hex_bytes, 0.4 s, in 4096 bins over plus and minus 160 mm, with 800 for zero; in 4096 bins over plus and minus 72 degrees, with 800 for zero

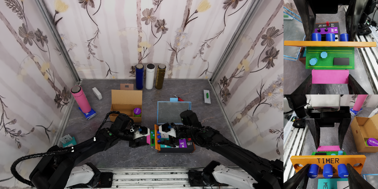R 108 716 291, -85 53 6, 2 -8 100, 65. L 36 751 295, 88 48 3, -1 8 -100, 59. Camera 882, 1 78 62, 100 -1 0

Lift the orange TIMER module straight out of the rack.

7EE7F57FC8037FB80574379081D7EB8037DA7E749A
